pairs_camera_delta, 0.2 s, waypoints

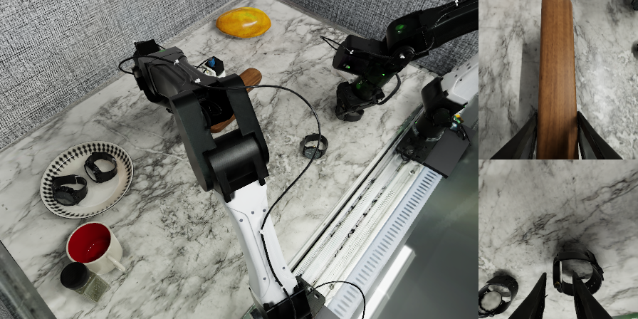R 274 -128 881, -19 41 89, 91 -26 31, 35. L -80 -113 822, 37 12 92, 75 55 -37, 51. Camera 693, 0 -56 -83

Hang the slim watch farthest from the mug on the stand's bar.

R: position x=-3 y=+0 z=+0 rotation rx=-0.3 ry=-0.4 rz=-0.2 grip=+1 | L: position x=+0 y=+0 z=+0 rotation rx=+0.0 ry=+0.4 rz=+0.4 grip=-11
